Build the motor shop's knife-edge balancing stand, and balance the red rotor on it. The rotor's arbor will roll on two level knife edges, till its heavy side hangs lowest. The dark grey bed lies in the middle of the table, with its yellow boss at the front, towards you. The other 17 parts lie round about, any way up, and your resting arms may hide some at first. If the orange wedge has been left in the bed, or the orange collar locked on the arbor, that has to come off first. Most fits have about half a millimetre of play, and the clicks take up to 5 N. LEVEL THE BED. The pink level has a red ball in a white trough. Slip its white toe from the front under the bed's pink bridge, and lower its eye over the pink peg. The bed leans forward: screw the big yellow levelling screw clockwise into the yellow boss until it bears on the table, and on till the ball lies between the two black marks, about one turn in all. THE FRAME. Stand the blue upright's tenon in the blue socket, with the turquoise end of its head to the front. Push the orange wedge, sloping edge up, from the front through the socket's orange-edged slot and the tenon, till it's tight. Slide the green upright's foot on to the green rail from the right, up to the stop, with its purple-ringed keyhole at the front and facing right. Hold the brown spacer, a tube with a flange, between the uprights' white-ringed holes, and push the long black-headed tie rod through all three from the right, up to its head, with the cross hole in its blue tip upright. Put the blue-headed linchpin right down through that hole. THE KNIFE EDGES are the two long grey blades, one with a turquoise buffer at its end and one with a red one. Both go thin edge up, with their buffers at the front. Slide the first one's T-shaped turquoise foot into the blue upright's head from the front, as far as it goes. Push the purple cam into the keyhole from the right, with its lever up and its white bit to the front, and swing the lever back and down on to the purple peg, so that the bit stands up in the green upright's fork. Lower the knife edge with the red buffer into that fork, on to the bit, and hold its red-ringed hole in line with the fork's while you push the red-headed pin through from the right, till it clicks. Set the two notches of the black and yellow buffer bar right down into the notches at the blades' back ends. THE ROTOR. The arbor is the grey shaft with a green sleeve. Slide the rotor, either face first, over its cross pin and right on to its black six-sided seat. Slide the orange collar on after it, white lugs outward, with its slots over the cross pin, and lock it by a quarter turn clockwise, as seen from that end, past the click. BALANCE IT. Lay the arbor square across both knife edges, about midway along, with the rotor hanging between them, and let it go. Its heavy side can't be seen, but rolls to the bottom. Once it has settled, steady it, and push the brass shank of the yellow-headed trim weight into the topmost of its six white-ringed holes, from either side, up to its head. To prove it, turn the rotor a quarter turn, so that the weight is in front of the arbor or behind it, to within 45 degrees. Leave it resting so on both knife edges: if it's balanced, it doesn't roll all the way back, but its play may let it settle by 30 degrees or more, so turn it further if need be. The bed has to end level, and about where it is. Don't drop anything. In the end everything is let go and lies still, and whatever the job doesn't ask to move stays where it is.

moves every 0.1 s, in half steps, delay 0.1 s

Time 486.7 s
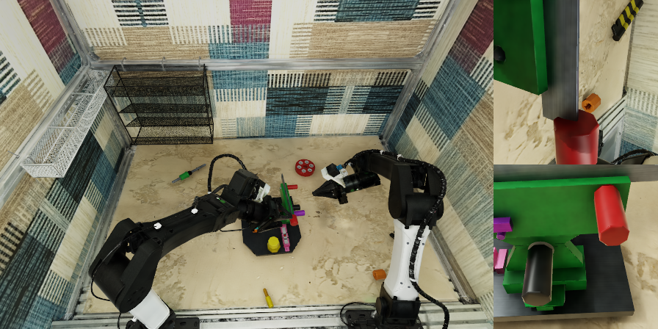C549 R556694384407538495495503600000 L527678351584554506554416506044

R487550483506500519500
R468554477501494516500
R462546478499494512500
R460538481500492507500
R470528491499496504500
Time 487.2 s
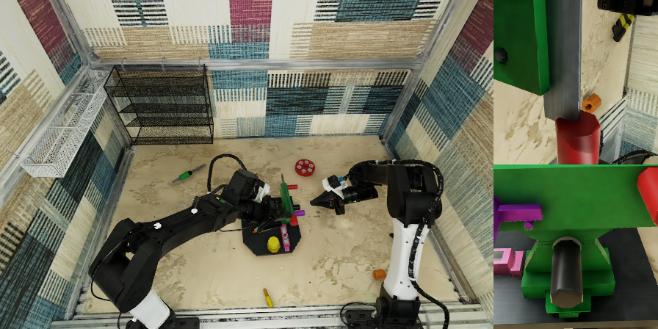C549 R552700378404529494494501600000 L527678351584555506554416506044

R482522502
R488518506
R488514506
R488508506
R488504503502500501500 L500496500
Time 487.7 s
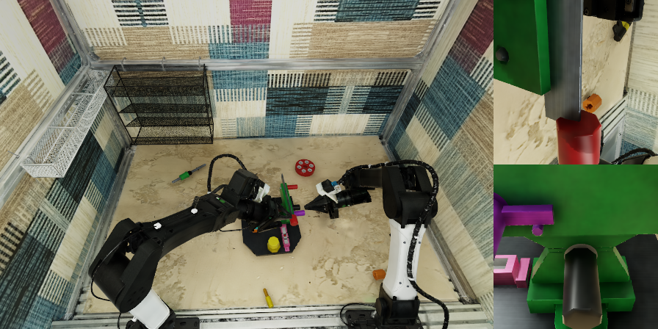C549 R548703376404528492492502600000 L527678351583555506554416506044

R491500506
R492498504
R495496504 L500496500
R496496505 L500496500
R498496506 L500496500
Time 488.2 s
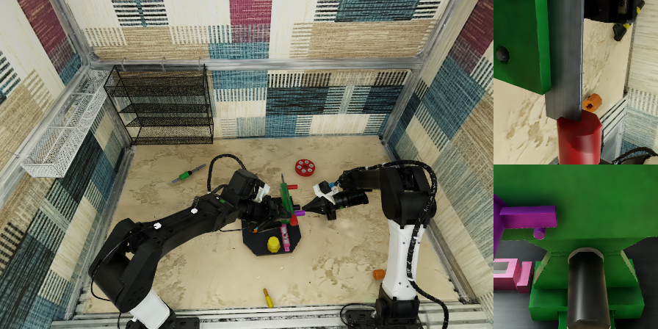C549 R546704376404528491492503600000 L527678351583555506554416506044

R500496507 L500496500
R500496507
R500496507
R499496504
R499496504
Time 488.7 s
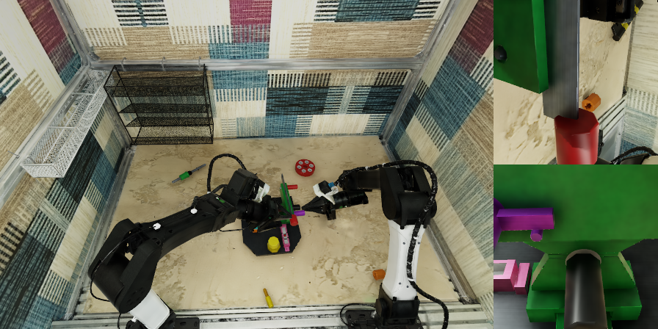C549 R546703376404527492492502600000 L527678351584555506554416506044

R500498503
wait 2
R497500500
R496500499
R491500499
R488500499
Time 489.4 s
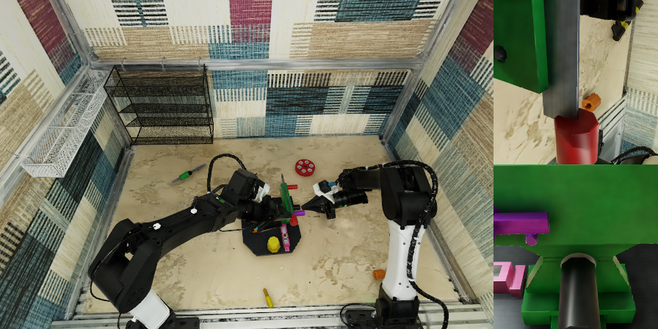C549 R546703377404527492492500600000 L527678351584555506554416506044

R487502498
R487502501
R490502500
R492500501
R493500500
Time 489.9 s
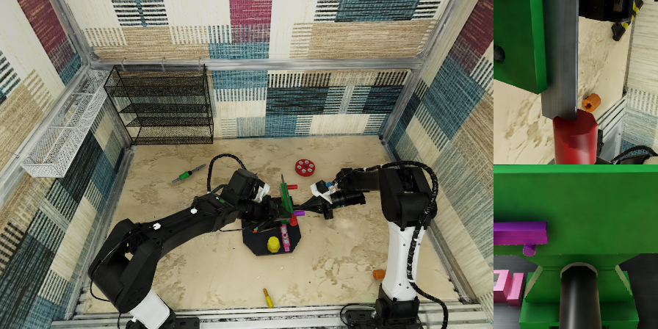C549 R544703376404527492492501600000 L527678351584555506554416506044

R494500498
R494500498
R494500498
R494500498
R494500498
